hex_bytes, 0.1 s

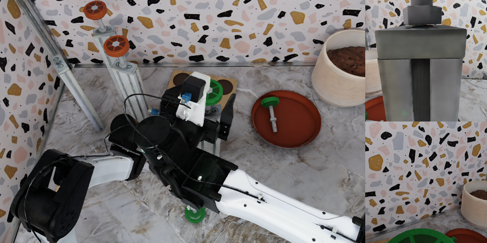R 16 477 353, 45 3 89, 89 2 -45, 86. L 4 617 352, 99 -14 2, 2 0 -100, 39. Camera 853, -7 85 52, 100 8 0

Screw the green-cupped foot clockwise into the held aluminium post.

8048088077F48067F70DE81180B7FF7F980880C82D
